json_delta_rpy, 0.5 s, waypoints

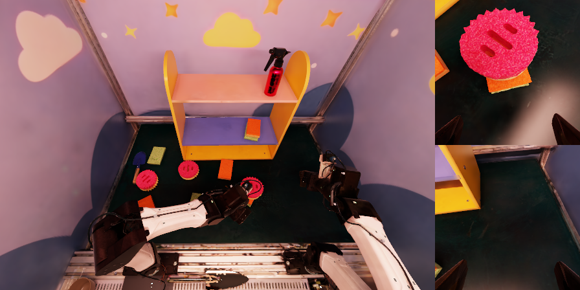R 288 -347 176, 78 -12 -62, -15 -99 0, 96. L 210 -35 85, 43 -47 -77, -75 -66 -2, 97. Camera -54 62 799, 63 -1 -78, -1 -100 1

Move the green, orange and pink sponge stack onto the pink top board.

{"right": {"position": {"x": 0.0, "y": 0.2, "z": 0.2}, "grip": 0.99}, "left": {"position": {"x": -6.4, "y": -11.5, "z": -8.4}, "rotation": {"roll": -20.0, "pitch": -14.7, "yaw": 13.9}, "grip": 0.95}}
